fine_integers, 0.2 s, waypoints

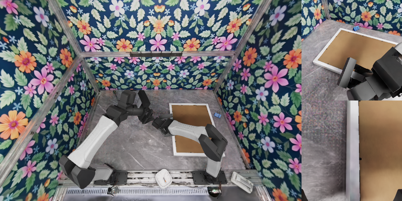R 273 -99 42, 51 -31 -80, -3 -94 35, 41. L 275 53 293, 30 -82 -49, -93 -36 2, 58. Camera -103 47 903, 63 1 -78, 0 -100 -1
27275,-9919,4197,26893,984,7489,4081,27494,5306,29341,19013,-12940,10988,5809

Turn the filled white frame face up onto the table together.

26982,-10345,2909,26753,1013,7068,4000,27478,5271,29358,19060,-12964,10972,5808
